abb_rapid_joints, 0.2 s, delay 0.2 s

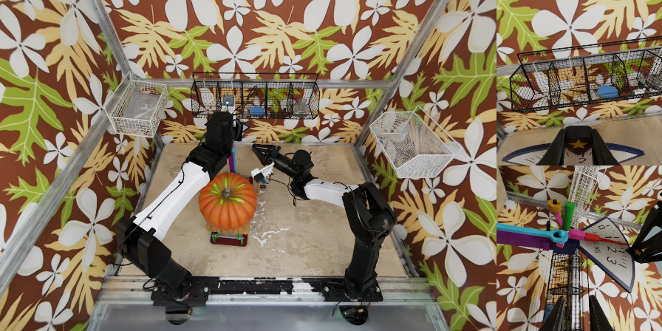R joints 30 110 66 55 -28 -98, 438 36 298, 52 84 16, -27 -2 96, 23. L joints -29 90 92 -11 -25 1, 461 129 426, 99 -7 -16, -8 -99 -10, 25. Camera -118 66 881, 63 0 -78, 0 -100 0
T_ROB_R: MoveAbsJ [30.0,109.8,66.4,55.0,-27.7,-98.0], vmax, fine, tool0;
T_ROB_R: g_MoveTo 23.5;
T_ROB_L: MoveAbsJ [-29.3,89.7,91.7,-10.9,-25.3,1.4], vmax, fine, tool0;
T_ROB_L: g_MoveTo 25.2;

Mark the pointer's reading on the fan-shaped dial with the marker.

T_ROB_R: g_MoveTo 23.1;
T_ROB_L: MoveAbsJ [-29.3,89.7,91.5,-10.9,-25.3,1.4], vmax, fine, tool0;
T_ROB_L: g_MoveTo 40.2;
